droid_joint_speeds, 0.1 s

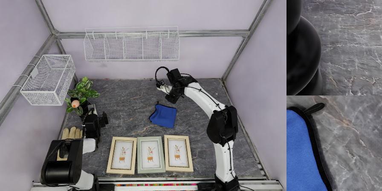R joints 24 124 115 -57 4 -34, 476 -109 129, 39 9 -92, 78 -57 28, 37. L joints 0 86 22 41 -14 -3, 382 346 86, 88 24 -40, 25 -97 -5, 91. Camera -108 67 872, 63 -1 -78, -1 -100 0

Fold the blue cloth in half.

[0.01, 0.03, 0.05, -0.03, 0.02, 0.00, 0.60, 0.00, 0.00, 0.00, 0.00, 0.00, 0.00, 0.00]
